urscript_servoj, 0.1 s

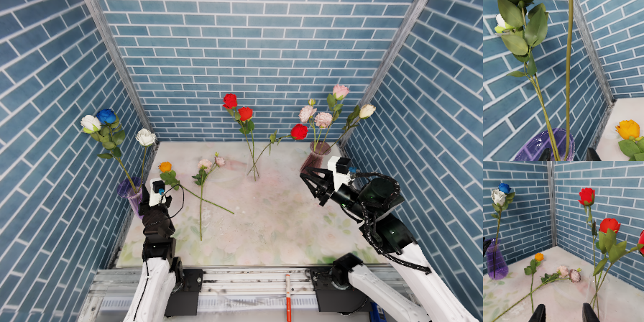R joints 24 36 48 -11 -24 0, 215 -137 398, 67 74 0, 74 -67 0, 28. L joints 3 28 9 27 -27 27, 257 399 263, 85 51 12, 51 -77 -39, 26. Camera -145 73 876, 65 -2 -76, -1 -100 1
servoj([0.4196, 0.6370, 0.8351, -0.1899, -0.4218, 0.0015]) # right
rq_move(178) # right
servoj([0.0586, 0.4951, 0.1518, 0.4743, -0.4791, 0.4647]) # left
rq_move(183) # left

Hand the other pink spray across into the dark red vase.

rq_move(179) # right
servoj([-0.0799, 0.4194, 0.2173, 0.1028, -0.6645, 0.3955]) # left
rq_move(182) # left
